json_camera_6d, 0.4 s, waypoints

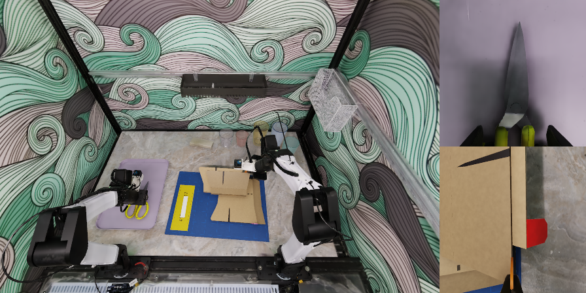R 134 113 894, -39 31 87, 6 -93 36, 2. L -374 240 927, 2 28 96, 100 5 -4, 54. Camera 887, 0 -65 -76
{"right": {"position": [0.134, 0.113, 0.894], "rotation": [-0.919, -0.197, -0.341, 0.064, -0.929, 0.365], "gripper": 0.002}, "left": {"position": [-0.374, 0.240, 0.927], "rotation": [0.058, -0.958, 0.282, 0.998, 0.049, -0.040], "gripper": 0.054}}

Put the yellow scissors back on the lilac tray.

{"right": {"position": [0.134, 0.113, 0.894], "rotation": [-0.919, -0.197, -0.341, 0.064, -0.929, 0.365], "gripper": 0.000}, "left": {"position": [-0.374, 0.228, 0.911], "rotation": [0.058, -0.957, 0.285, 0.998, 0.049, -0.041], "gripper": 0.055}}
